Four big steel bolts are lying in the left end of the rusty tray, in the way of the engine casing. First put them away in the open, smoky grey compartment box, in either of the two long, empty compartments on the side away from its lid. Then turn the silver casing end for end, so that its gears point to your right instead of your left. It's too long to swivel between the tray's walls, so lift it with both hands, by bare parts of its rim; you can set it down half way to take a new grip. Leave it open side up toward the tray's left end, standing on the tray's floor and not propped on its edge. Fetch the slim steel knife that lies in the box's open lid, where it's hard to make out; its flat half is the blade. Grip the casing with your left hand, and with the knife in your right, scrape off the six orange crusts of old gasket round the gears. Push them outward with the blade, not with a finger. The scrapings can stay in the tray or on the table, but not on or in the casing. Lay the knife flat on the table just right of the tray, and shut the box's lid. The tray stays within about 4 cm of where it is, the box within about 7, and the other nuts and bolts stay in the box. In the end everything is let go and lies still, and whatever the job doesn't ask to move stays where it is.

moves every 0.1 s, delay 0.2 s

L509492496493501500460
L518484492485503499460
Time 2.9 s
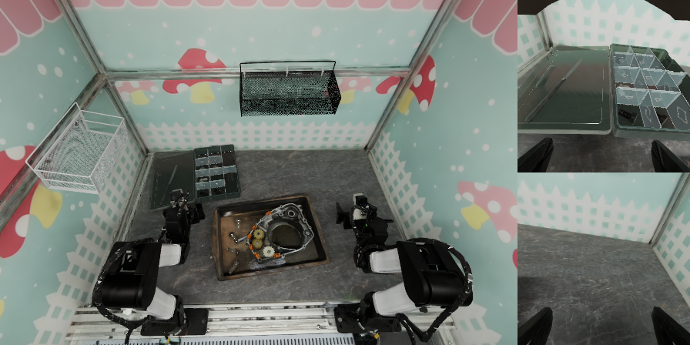C552 R593693367498520598599485505092 L433700369485537592598494519092

L525475490480504499461
L526472490478503499481
L525490483471502500490
L525503476466502501500
L525505474466502501500
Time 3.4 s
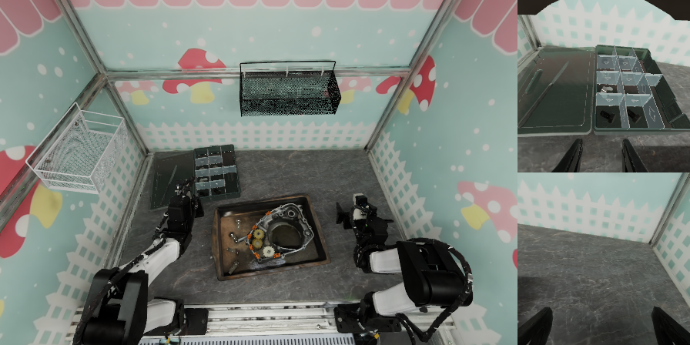C552 R593693367498520598599485505092 L442689369492548588599493513035

L524501474468501501500
L525503475468501502500
L525506474468501502500
L526506474469501502500
L527505473469502502500
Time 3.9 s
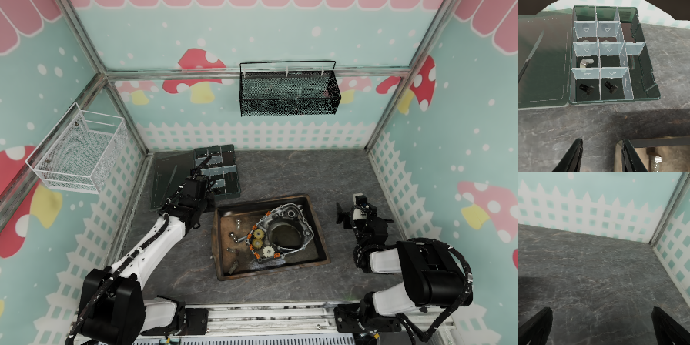C552 R593693367498520598599485505092 L455685365498574567600495508034

L530505474470502501500
L532506473470503501500
L530508473471502501500
L526507474473502501500
L520506475477501501500
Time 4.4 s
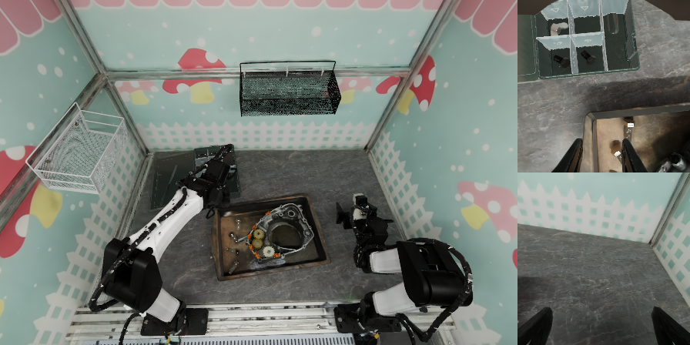C552 R593693367498520598599485505092 L469685362501591540600497504034

L510504478483500501500
L508503480485500501500
L507502483487500501500
L510501487488500501500
L509502487488500501500
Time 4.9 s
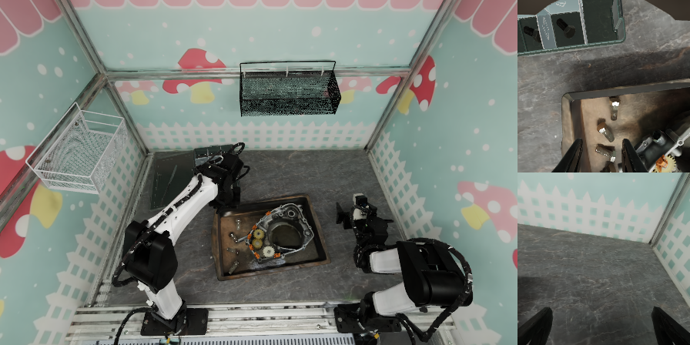C552 R593693367498520598599485505092 L477687358503598521600497502034

L508502487489500501500
L507502487489500501500
L507501487489501502500
L506500488491501502500
L503501488492500502500
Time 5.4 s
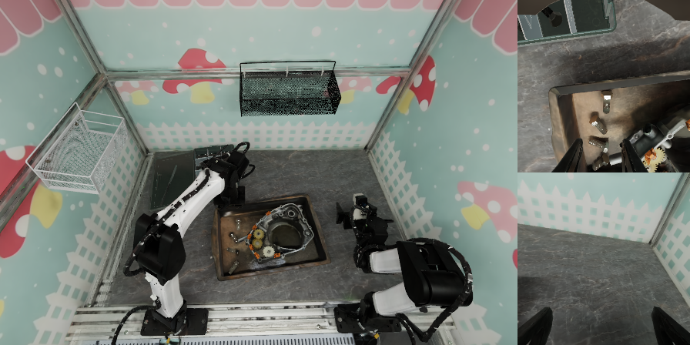C552 R593693367498520598599485505092 L481687357504599512600496501034

L499501488493500502500
L499500490495499501500
L499500492495499501500
L499500492496499501500
L499500494496500501500
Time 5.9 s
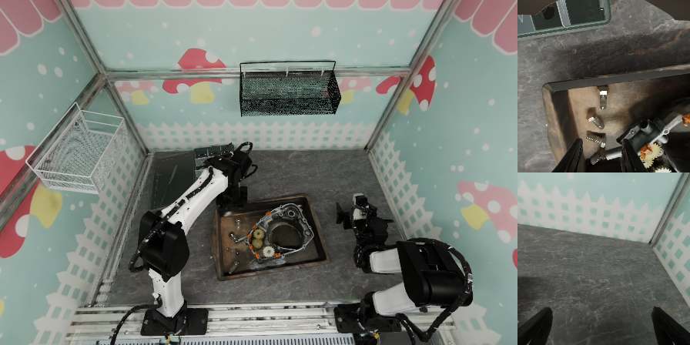C552 R593693367498520598599485505092 L483687356504600509600496501034

L499500495
L500500497
hold
hold
hold
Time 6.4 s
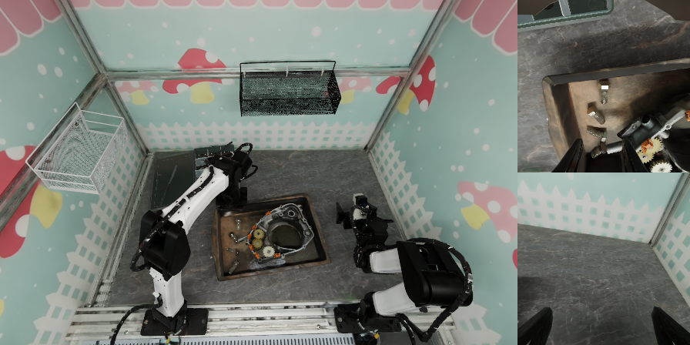C552 R593693367498520598599485505092 L482687354503600505600497501034

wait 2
L501515501500498500500
L502530500499496499500
L502538499499495499500
L504543499499495499500
L506544503500494498500
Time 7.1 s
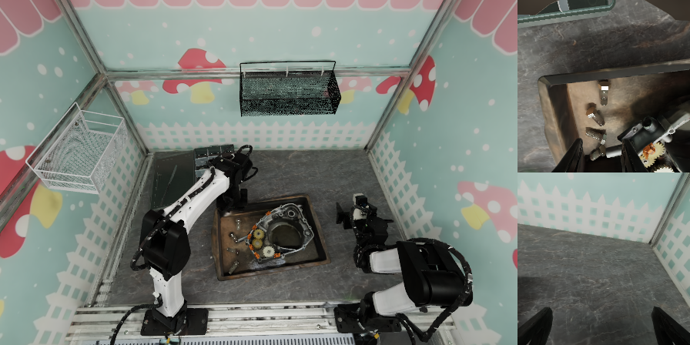C552 R593693367498520598599485505092 L482691353503600503600497503034

L507540504501495498500
L505540503501495498500
L505536503501495498500
L504532502501495497500
L504529502501496498500
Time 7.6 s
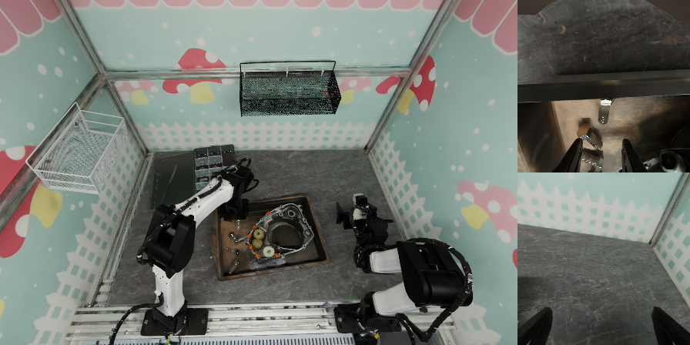C552 R593693367498520598599485505092 L483707352503600501600497509034

L503521501501497498500
L502518501
L501516500
L499517498
L499517497
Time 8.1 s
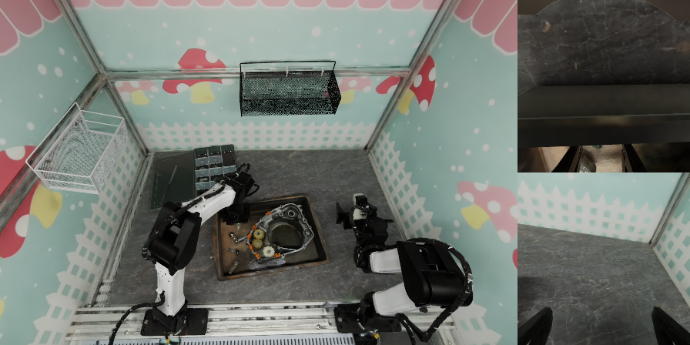C552 R593693367498520598599485505092 L485715353505600502599495513034

L498516497
L498515497
L498516497
L498513497
L498510497
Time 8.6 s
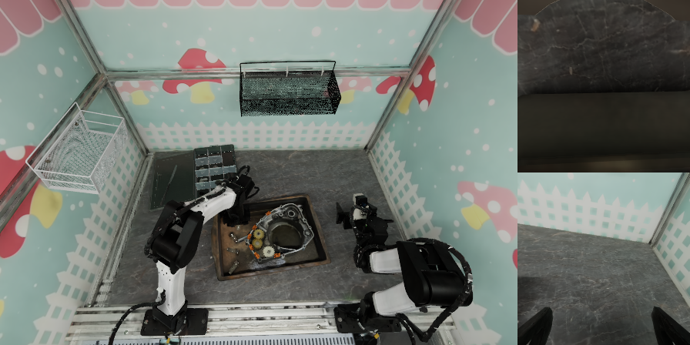C552 R593693367498520598599485505092 L485718353505600503599494513034

L498507497
L497507496
L497507496
L497506496
L498505496
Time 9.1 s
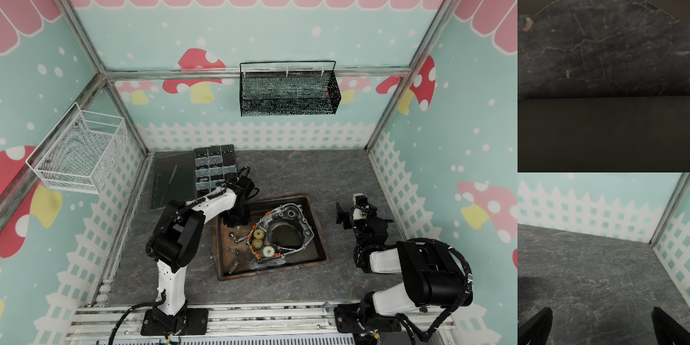C552 R593693367498520598599485505092 L485720354505600503599494513034

L498505496
L498505496
L498505496
L498505496
L498505496
L498505496
L498505496
L498505496
L498505496499500501465
L498505496499500501465
L502504498499500499486
L503504498499500498486
L502504497499500498486
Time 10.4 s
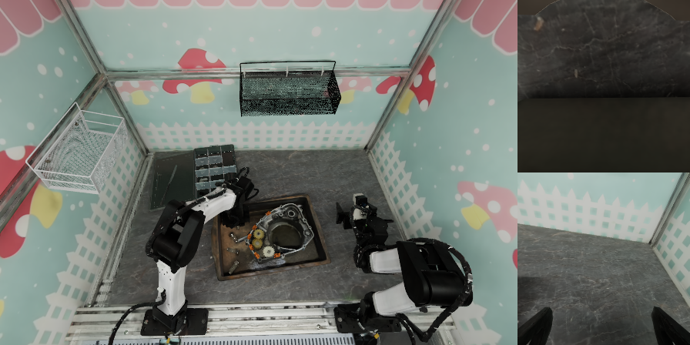C552 R593693367498520598599485505092 L483720353503600503599497513014

L502504498
L502504498
L503504498
L502504498
L502504498
L502504498
L502504498
L502504498
L502504498
L502504498
L503504498
L503504498
L502504498
L502491498
L502478498
L503457498
L503437499
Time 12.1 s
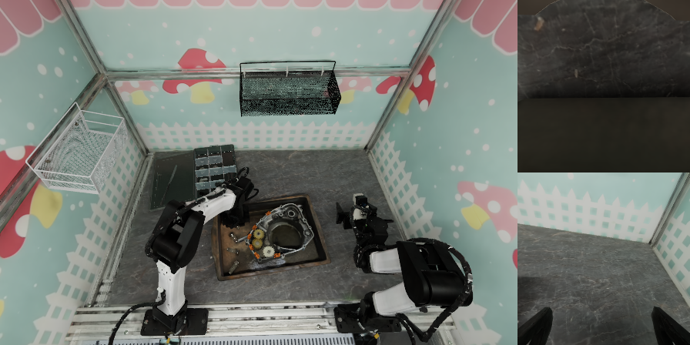C552 R593693367498520598599485505092 L483720353503600503599496513014

L501422508505500500490
L497416511509499500490
L491434521512499502490
L486455530514498503490
L483473538514497504490
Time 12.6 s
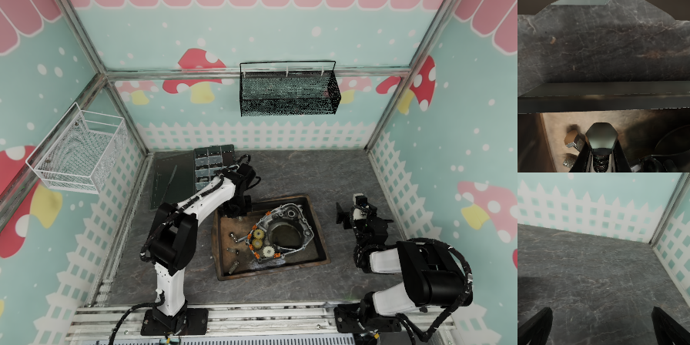C552 R593693367498520598599485505092 L487703356507600505599493513014

L482480546515497504490
L484483555516498504490
L486486558516499504490
L487486558517499504490
L487485558517499503490
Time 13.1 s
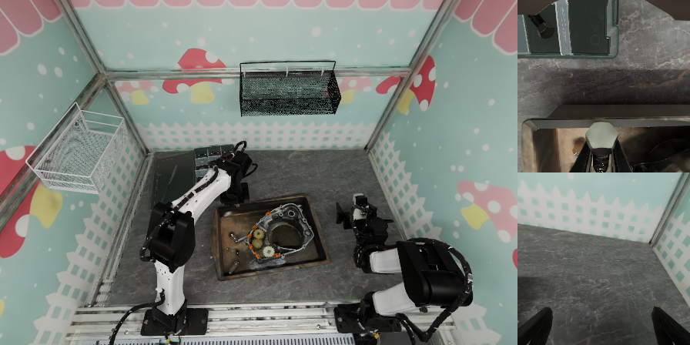C552 R593693367498520598599485505092 L483697368504599516599493516014

L487483559518499503490
L488482561518499503490
L487481561519499503490
L487481560519499503490
L487481560519499504490
